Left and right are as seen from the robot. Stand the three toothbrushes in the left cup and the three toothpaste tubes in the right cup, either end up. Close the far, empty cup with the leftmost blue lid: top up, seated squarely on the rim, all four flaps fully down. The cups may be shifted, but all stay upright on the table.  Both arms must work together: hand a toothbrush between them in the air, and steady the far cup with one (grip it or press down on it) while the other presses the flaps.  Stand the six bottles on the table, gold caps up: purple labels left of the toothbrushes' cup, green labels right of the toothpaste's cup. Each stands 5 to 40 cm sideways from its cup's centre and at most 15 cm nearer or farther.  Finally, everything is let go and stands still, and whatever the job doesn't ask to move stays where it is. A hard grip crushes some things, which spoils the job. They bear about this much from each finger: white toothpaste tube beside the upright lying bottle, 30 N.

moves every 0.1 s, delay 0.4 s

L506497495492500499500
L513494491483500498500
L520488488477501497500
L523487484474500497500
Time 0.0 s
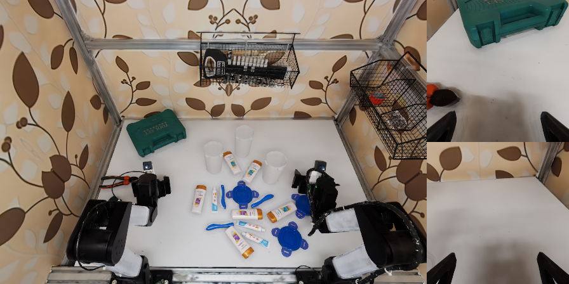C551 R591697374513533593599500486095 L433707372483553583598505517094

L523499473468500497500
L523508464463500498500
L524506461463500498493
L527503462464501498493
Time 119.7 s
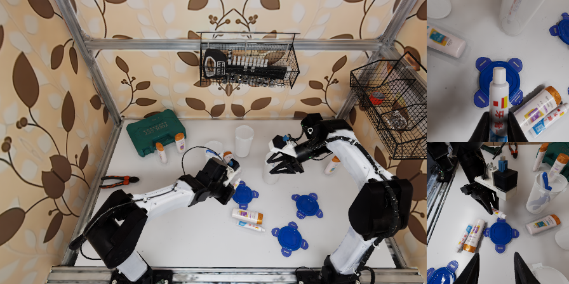C551 R543665359421560492494507600039 L514696353557575532566481428019

R495486500507498503500 L527457506518525483500
R497487500506499503500 L527458507518524483500
R498490501505500503500 L526460507517522484500
R498494501502500502500 L523462506516519486500
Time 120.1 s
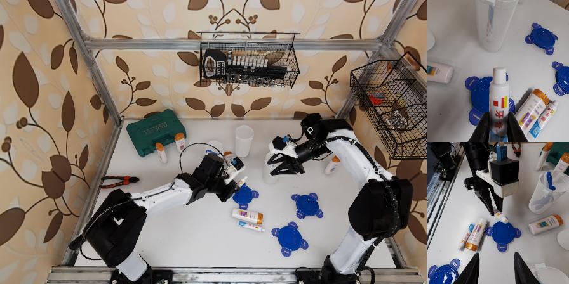C551 R543664358421561490492506600039 L519690353571566527548483414019

R498498501 L518465505514514488500
L516466504513512489500
L515468505512512489500
L515468506512512489500
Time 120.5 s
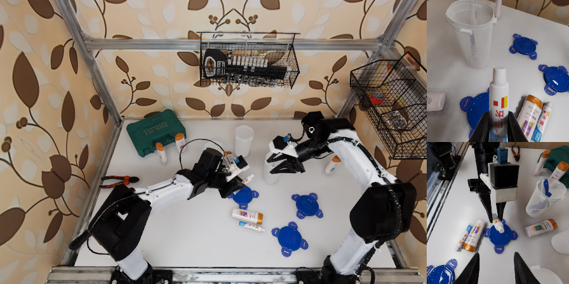C551 R542661358421560493491500600039 L523686354581556517529487405019

R500502501 L515468507512512489500
R500502501 L513469505511511489500
R500502501 L512471505510509490500
R500503501 L509473504508506492500
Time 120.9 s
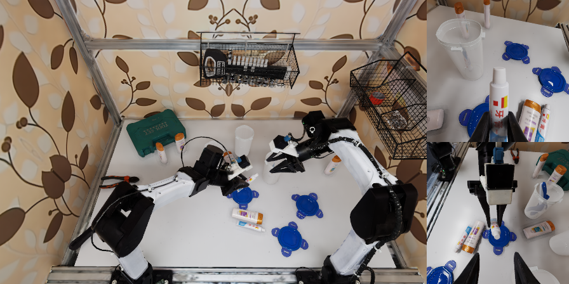C551 R542660358420559493491499600039 L526684354585551512519491402020

R500503500 L508474504507504493500
R500503500 L507475505507503493500
R500503500 L507476504507503493500
R500502500 L505479504506503494500
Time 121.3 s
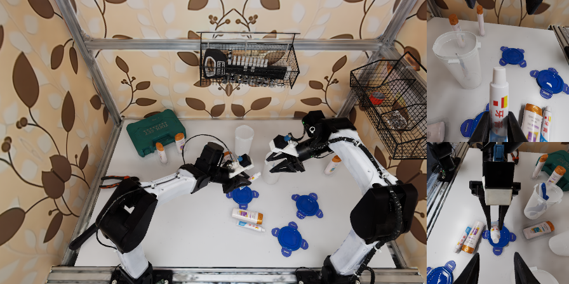C551 R542660358420559493491499600039 L528682354588548507512494401020

L503484503504502496500
L501490502503501498500
L500495500
L500498499
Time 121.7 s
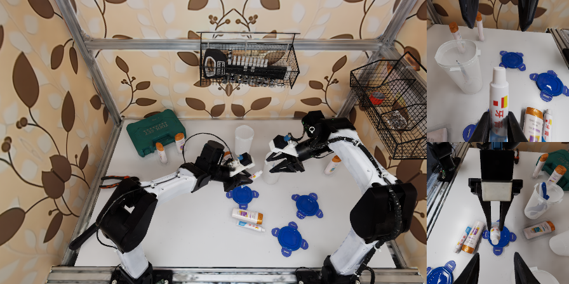C551 R542661358420559493491499600039 L530679355589545507509497400020

L499498499
L499498499
hold
hold
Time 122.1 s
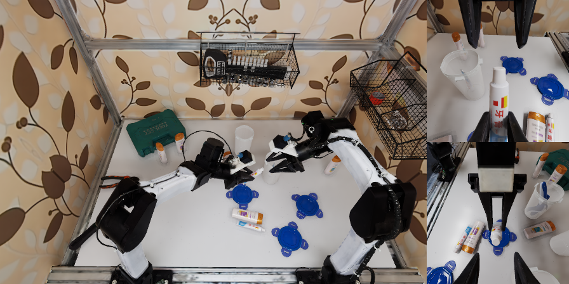C551 R542661358420559493491500600039 L530676356591542507508500400020

L499498499
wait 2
L500502499
L500503499
L500503500
L499503500
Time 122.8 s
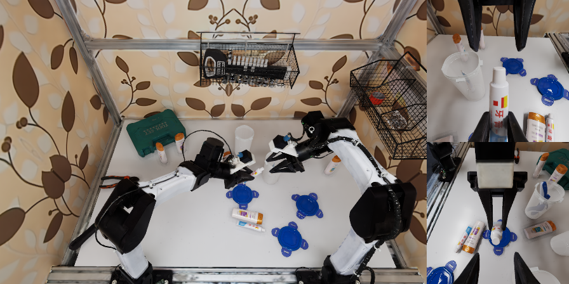C551 R542661358420559493491500600039 L530675356591541507508501400020

L499503500
L499503500
L500503501
L500502501
R491505506502502501500 L500502500
R482510512504503501500 L500502500
R475517508503502501495 L500502500
R475519502502501500495
R485513499501501500492
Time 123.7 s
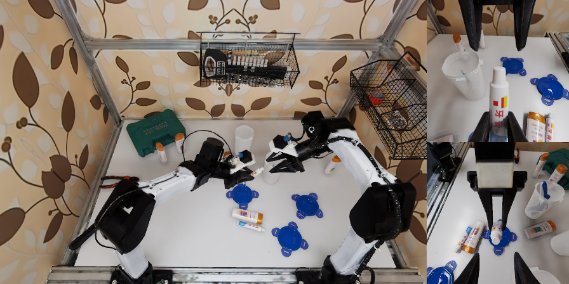C551 R542661358420559493491500600039 L530675356591542507508500400020

R495506499502501499492
R502501501503501499492
R503500500503501499492
R503500500503501499492
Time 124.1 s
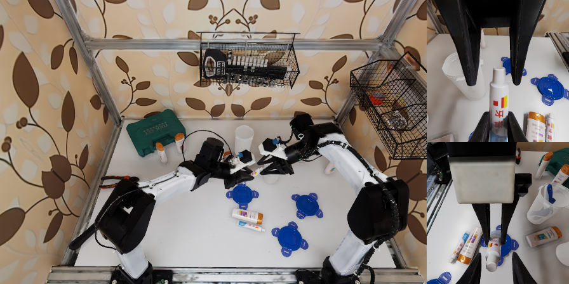C551 R534666358419559491490502600034 L530675356590542508508500400020

R503500500503501499492
R503500500503501499492
R503500500503501499492
R503500501503501499494
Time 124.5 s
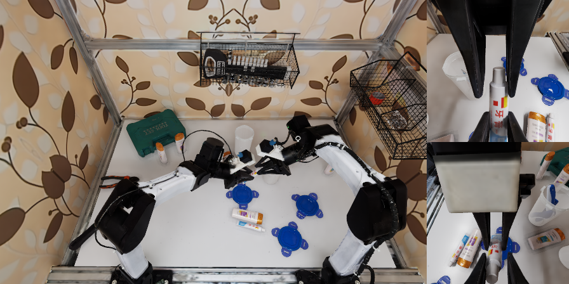C551 R533667358419558491491502600022 L530675356590542508508501400020

R503500501503500499495
R503500501502500499495 L500501498499501499528
R502500501502500499495 L500501498499501499528
R501500500501500500506 L500501499499501500516
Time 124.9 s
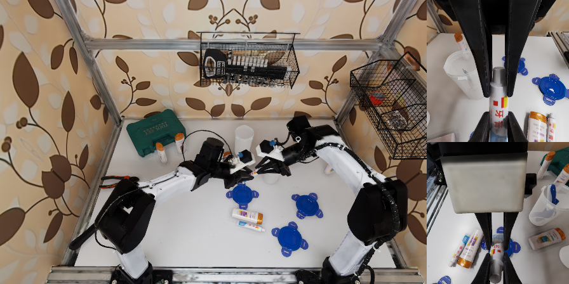C551 R533667358419558491491502600014 L530676356590542509509501400020

hold
L501498501
L501499501
R500499497499499501500 L500500500
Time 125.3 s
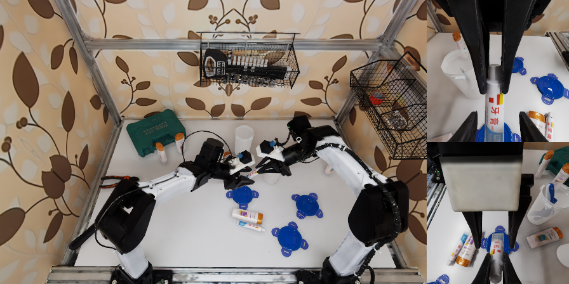C551 R533667358420560493491500600013 L530676356590542507508500400046

R500500494498499500500 L500501499499501500500
R506492494 L487500496499501502500
R511484495497499500500 L475498493498502504500
R519480500497504499500 L472499494500502510500
R524479506498509498500 L474497494502503515500
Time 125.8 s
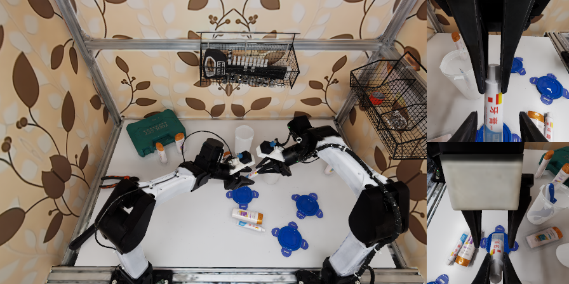C551 R533667358420560493491500600013 L530676355590542507508500400046

R529483512497513495500 L485502490502506520500
R533483518496515492500 L490508489501506524500
R526484518496513492500 L492513488500505521500
R524485522496513490500 L493527484497505524500
